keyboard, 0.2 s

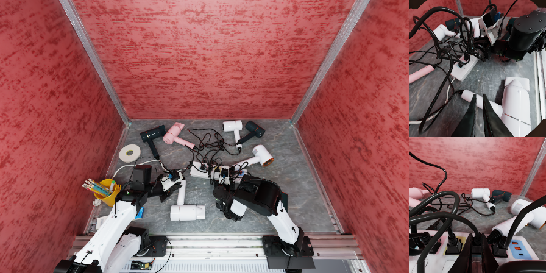R 108 809 420, 16 7 98, 98 -9 -16, 15. L -115 737 308, 74 56 38, 39 10 -91, 13. Camera 877, 0 78 62, 100 0 0

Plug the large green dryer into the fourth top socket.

R> d3 f14 k5 l3 x15
